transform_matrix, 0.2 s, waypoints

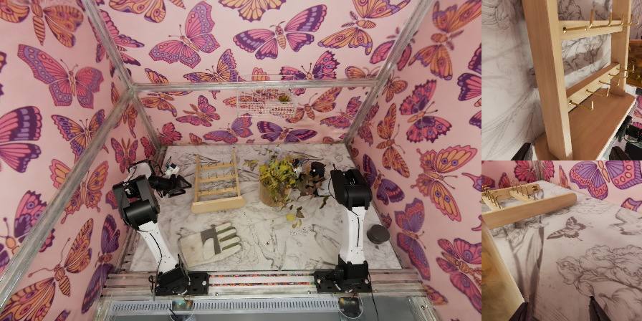R 488 -143 41, 46 86 -21, 87 -49 -11, 46. L 374 334 100, 15 -75 -64, 4 -64 76, 60. Camera -123 63 904, 64 1 -77, -1 -100 -2
right matrix: 0.197 0.867 0.459 0.488 0.133 -0.487 0.863 -0.143 0.971 -0.109 -0.211 0.041; gripper: 0.046
left matrix: 0.988 0.041 0.151 0.374 0.142 -0.643 -0.753 0.334 0.066 0.765 -0.641 0.100; gripper: 0.060

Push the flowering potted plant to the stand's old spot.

right matrix: 0.180 0.868 0.463 0.476 0.147 -0.489 0.860 -0.125 0.973 -0.087 -0.215 0.047
